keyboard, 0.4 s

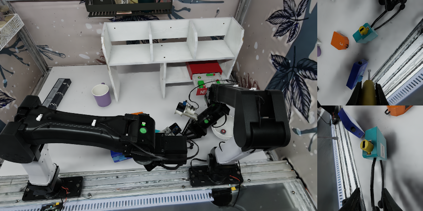R 101 626 376, -68 69 -24, 23 52 82, 33. L -36 551 278, 1 88 47, 60 37 -70, 19. Camera 712, 0 76 65, 100 1 0

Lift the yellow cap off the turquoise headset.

R> a20 r17 w3 i5 q2 l8 L> a15 f25 s33 i2 e8 j5 x19
